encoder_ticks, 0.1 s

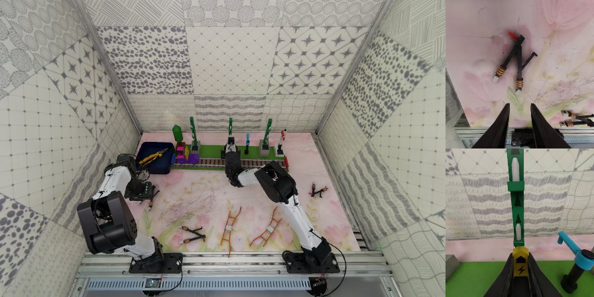R joints 38 144 88 57 39 0, 554 2 109, 100 -1 -1, -1 -100 -1, 22. L joints 21 87 59 -60 1 17, 241 394 87, 5 -3 -100, 8 -100 3, 33. Camera -135 44 878, 64 0 -76, 0 -100 0
2483,3688,3052,2691,2494,2043,22,2293,3033,2715,1367,2060,2241,33

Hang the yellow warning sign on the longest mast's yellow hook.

2482,3691,3060,2688,2491,2043,0,2293,3033,2715,1367,2060,2241,33
